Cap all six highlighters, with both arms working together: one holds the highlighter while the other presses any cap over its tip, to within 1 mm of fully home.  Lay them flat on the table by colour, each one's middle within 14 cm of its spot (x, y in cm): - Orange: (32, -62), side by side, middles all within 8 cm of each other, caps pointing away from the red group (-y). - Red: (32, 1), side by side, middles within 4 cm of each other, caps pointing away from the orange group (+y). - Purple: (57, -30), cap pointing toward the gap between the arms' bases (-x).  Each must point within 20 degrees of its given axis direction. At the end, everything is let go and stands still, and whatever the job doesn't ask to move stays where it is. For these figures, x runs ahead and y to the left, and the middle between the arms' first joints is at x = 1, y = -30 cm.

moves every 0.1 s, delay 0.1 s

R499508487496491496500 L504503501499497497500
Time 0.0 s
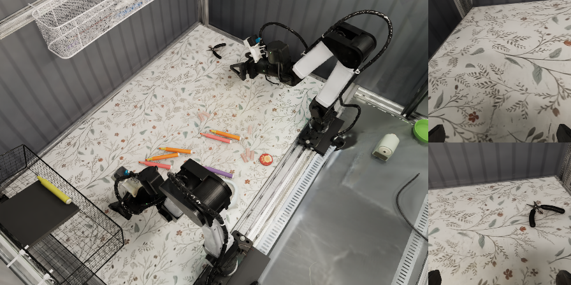C556 R524719490425532558563510577095 L423735356413544523534520592096

R499517474492482491500 L508505501498495494500
R503517459491469486460 L516504507498489489460
R508513450491459484460 L520496515500484487460
R510505447493453482462 L525488522501480486460
R510500444495450482481 L529489519500477484466
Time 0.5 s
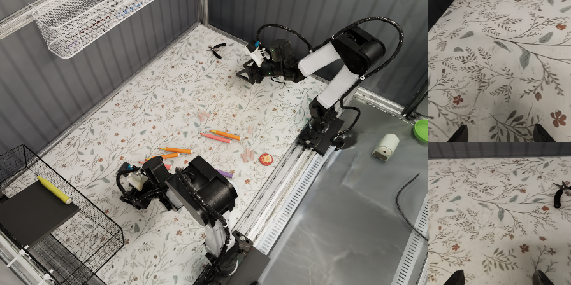C556 R527723480418548531540509591047 L429735364418555517530516594047

R512500441496448481490 L532494512498474482476
R516502438497447480500 L534496506496473481492
R517501437498447480500 L534498505495473482500
R518500436498446481500 L535500505494475482500
R519501436500447481500 L535499507495477483500
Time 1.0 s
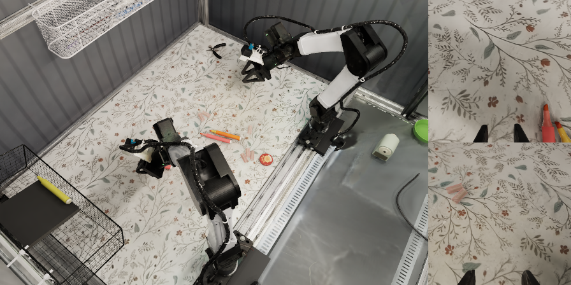C556 R528720466428568487483501599038 L440730380429571502510506599024

R520500437502447481500 L534495510496478484500
R519501442506449482500 L533497518500480484500
R519502449511451482500 L533500524502482484500
R520507452514453483500 L531509519501485485500
R522510455516455483500 L529515514499488485500
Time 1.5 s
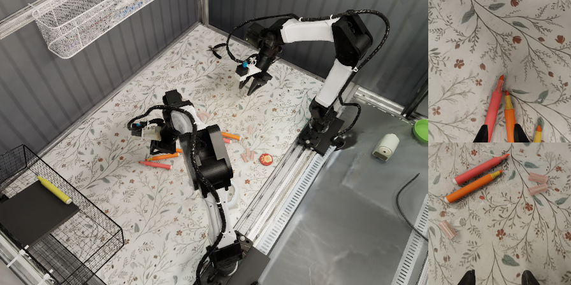C556 R528720445464584460423497563038 L450728397444582496489497599024

R523520456515457485500 L523517502497491488500
R522526458514459487500 L517514496496493491500
R520530468512467489500 L511508491496496495500
R520532477510474491500 L507503492496497497500
R518526489506485492500 L505501492496499498500
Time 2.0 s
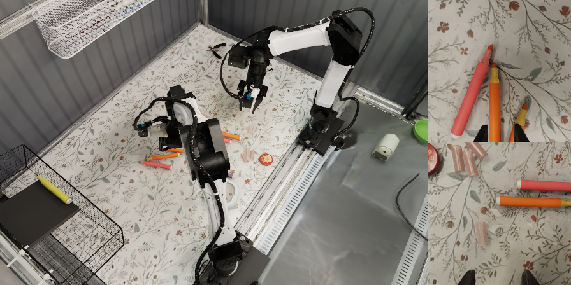C556 R531729430490593465402497521038 L454732399451587494482497598024

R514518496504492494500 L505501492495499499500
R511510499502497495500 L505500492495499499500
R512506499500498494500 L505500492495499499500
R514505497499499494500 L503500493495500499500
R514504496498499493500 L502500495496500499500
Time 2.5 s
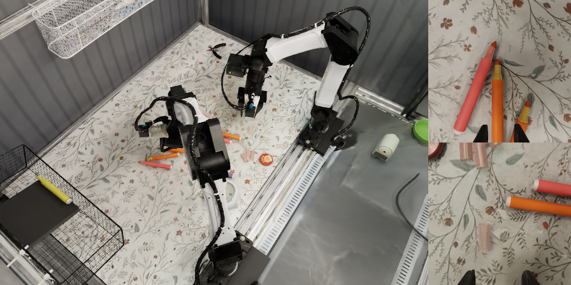C556 R531731430489594468402495518038 L455732398451587492482499598024

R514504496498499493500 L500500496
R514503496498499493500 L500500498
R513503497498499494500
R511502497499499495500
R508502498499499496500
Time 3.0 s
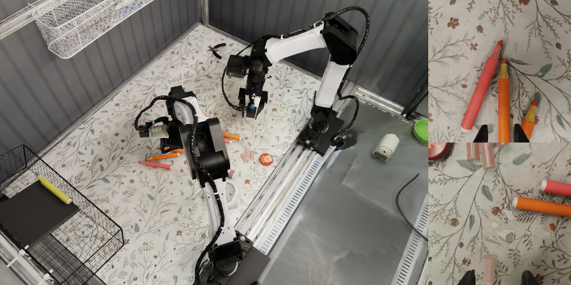C556 R533732430493594467401499517038 L455732397452587489482502598024

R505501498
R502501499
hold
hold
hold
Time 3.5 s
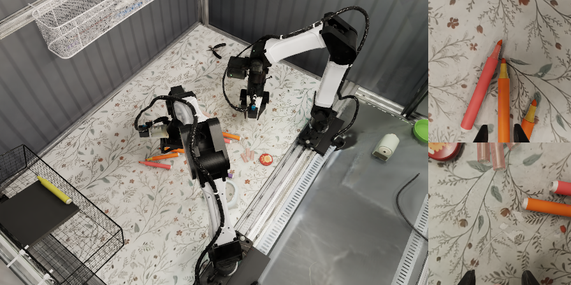C556 R534732429496594467401501516038 L455732397452587489482502598024

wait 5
R498498493 L493505501
R497497485500501500500 L487511501501499501500
R494496464500498500494 L486520501
R490495449500497500494 L486527499
R488500443500495502500 L490524497
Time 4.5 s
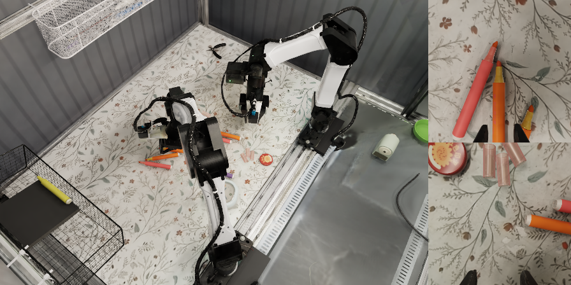C556 R534732419500594467400503509032 L452736398452587490481500598024

R487504447500495503500 L494518496
R486507466500499503500 L497509498
R487508480500502503500 L498505497
R487503493500504503500 L498504496
R489500498500504503500 L499505495
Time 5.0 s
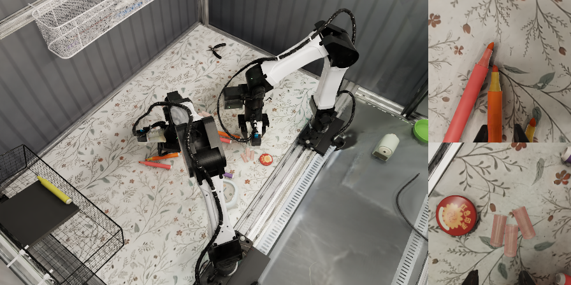C556 R532735404503594467400503501032 L451740399451587491481499598024

R492500500500504502500 L499504494
R493499500499503502500 L499504494
R494499500499502502500 L499508495
R494499500 L498511497
R495499499 L498513499
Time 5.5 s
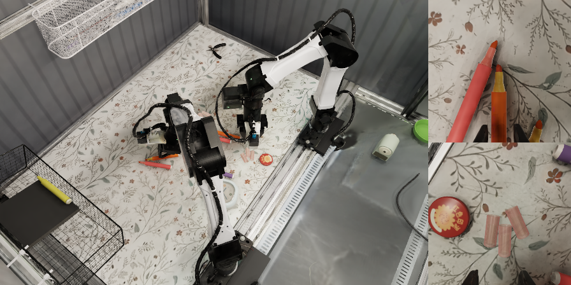C556 R531735404501594467400502503032 L452742397452587490481501598023

R496499499 L498514499
R497499499 L499513500
R498499500 L499510500
R499498499 L498506500
L499504500
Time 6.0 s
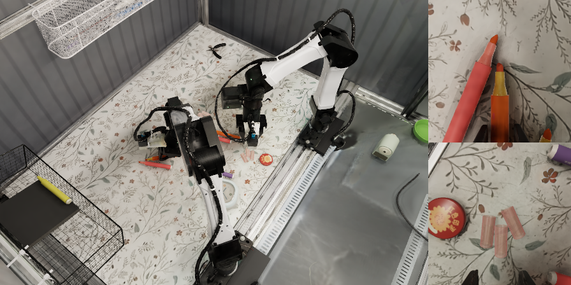C556 R531735404500594467400502503032 L451746398452587490482501598023

L499502499
L499502499
L499502498
L499502498
L500502498499500500477
L500502499499500500477
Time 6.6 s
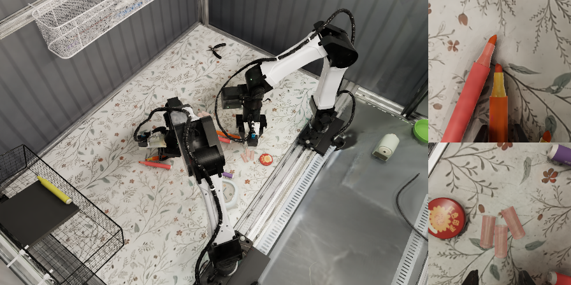C556 R531735404500594467400501503032 L451746397452587491481500598014

L500501499499500500486
L500501499499500500486
L500501499499500500486
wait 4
L500498499
L500495499
L500486499
L500478500
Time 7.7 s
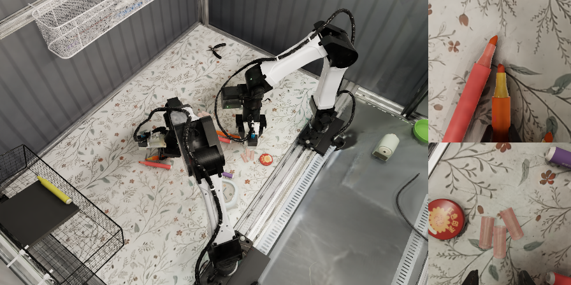C556 R530735404500594467400501503032 L451746397452587489481502598014

L500461502501501500490
L500447504502503500490
L508438517511515502490
L517430529520526504490
L540441531528542501490
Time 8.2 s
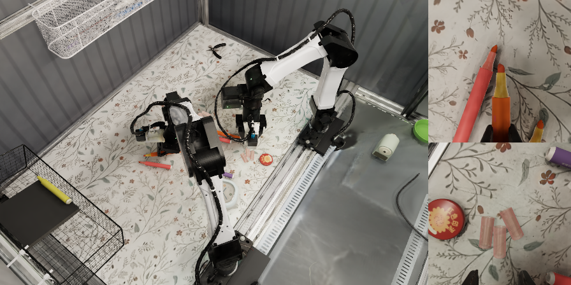C556 R530735404500594467400501503032 L452735397451587494490502599014

L562457533531554497490
L577476530530562492490
L580482532531565489490
L578480532532564485490
L577476530532563482490
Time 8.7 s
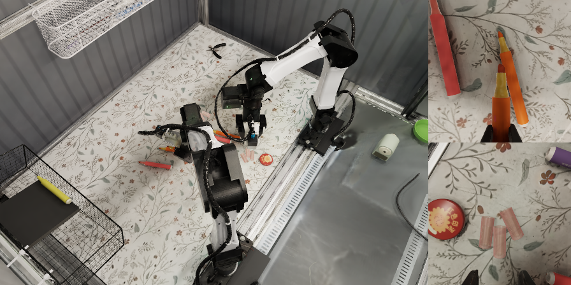C556 R530735404500594467400501503032 L477734395475589538550478584014

L563471531529552484490
L549469530526542487490
L533468526523529491490
L525470522519521493490
L518474517516514495490
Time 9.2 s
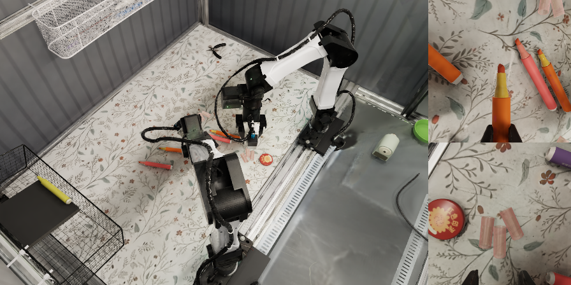C556 R530735404500594467400501503032 L492733400512583555574456551014

L513475515514510497490
L509477514513507498490
L507478513512506498490
L506478513512505498490
L506478513511504498490
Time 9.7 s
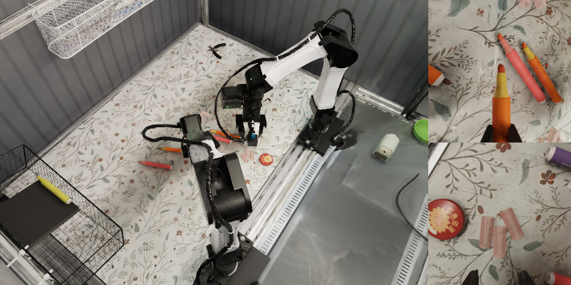C556 R530735404500594467400501503032 L494732400516581557576453545014

L505479512510504499490
L504482509508503499490
L502486507506502500490
L501492504504501500490
L500497502
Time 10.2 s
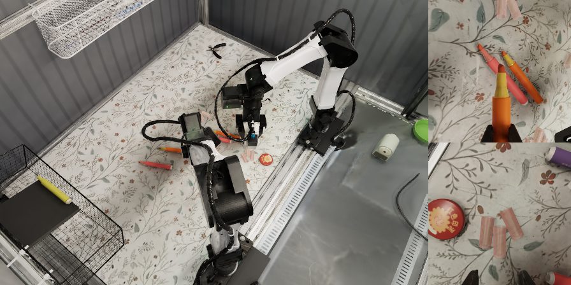C556 R530735404500594467400501503032 L496727403520575563577448538014

hold
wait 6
R499505503 L499500498
R498509505500501501500 L499500498
R499519505 L500499496500502498490
R501529505 L500500494500503497490
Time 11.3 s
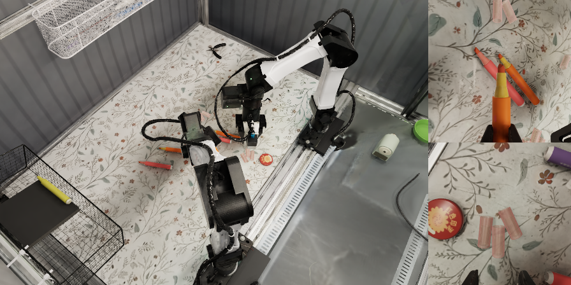C556 R529736405498594466400499504032 L495726403520574564577447537014

R504531504 L501499490501505495490
R503529503 L503499487501507494490
R501523503 L503499485501508494490
R502520503 L503498483501509494490
R504519501 L503499480501510494490
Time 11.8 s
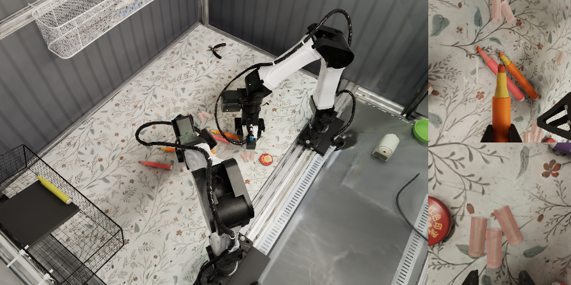C556 R529742405497594466400498504032 L493725400526571565576443532014

R505520499501500497500 L502499477500510493490
R506519493501500496500 L501500474500510493490
R506518488501500496500 L501500472499510493490
R507515490501500496500 L502501472499510492490
R507514494501501496500 L504500473499511491490
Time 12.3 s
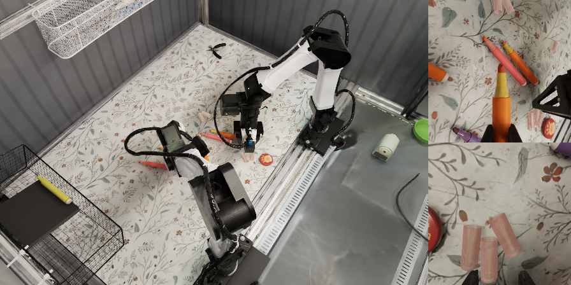C556 R528744402497594466400498503032 L489724392534569564575439525014

R507513500501502496500 L506499476500510491490
R507513501501501496500 L507498479500510491490
R508513501501501496500 L508496483500510490490
R508513501501501496500 L508495486500509490490
R508510501501500497500 L509494491501509490490
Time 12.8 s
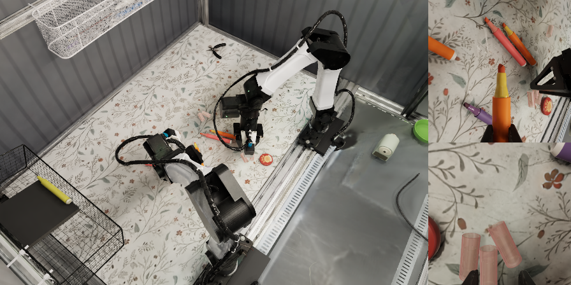C556 R529746402498594466400500505032 L487723385543566562573435519014

R504506500 L511496494500509489490
R501502500501500500468 L514497498499509489490
R500501500501500500468 L516496501499509489490
R501501501501500500487 L519496505499508489490
R501501501501500500487 L522496508499508488490
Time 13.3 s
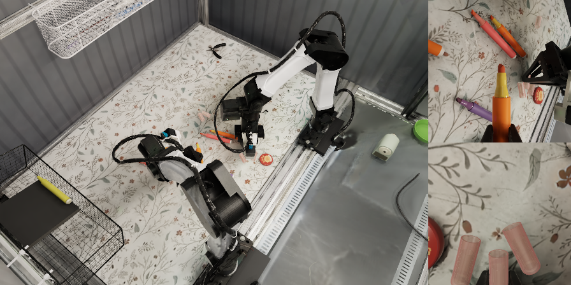C556 R530747402499594466400501505014 L489721385552562559571430511014

R501501502501500500487 L525496512499508488490
L527495515499508488490
R501497501 L528495518499507488490
R501494501 L527495521498507488490
R501486502 L527495524498506488490
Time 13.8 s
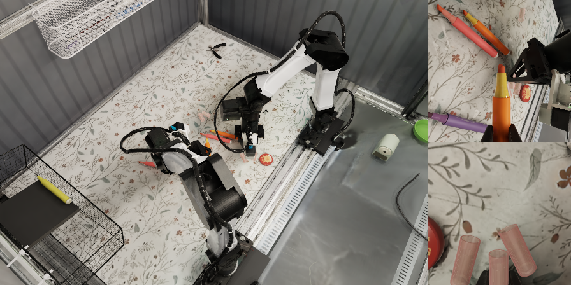C556 R530747402499594466400501505014 L497721389561558554567426504014

R500477501 L527495527498506488490
R502461503501499500490 L527496525498505488490
R501447503 L526497524498505488490
R499439520500497508490 L524498522497505488490
R499438537500495514490 L523498521497506488490
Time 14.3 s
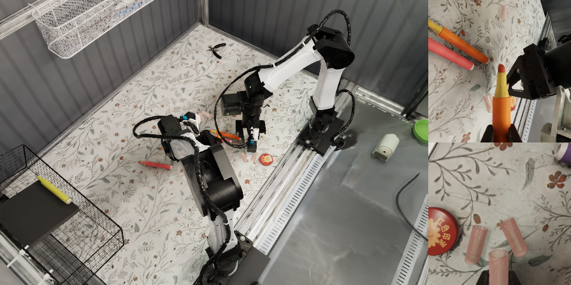C556 R530734404496594467400497504014 L506720399570553549561421499014

R490446559501500521490 L522498518497506489490
R480453570502504527490 L521498515497506489490
R469467556502503528490 L519498511497506489490
R463478539502501528490 L517499509497506489490
R466488516500497522490 L514500506497505491490
